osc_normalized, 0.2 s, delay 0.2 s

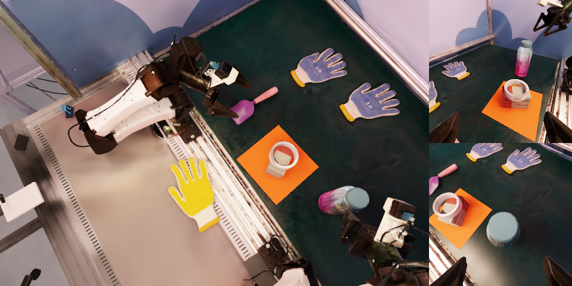R 200 -263 242, 53 47 -71, 66 -75 0, 89. L 141 162 229, 54 -82 -18, -84 -55 0, 98. Camera -103 -73 898, 16 24 -96, 83 -56 0

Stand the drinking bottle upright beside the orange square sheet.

done
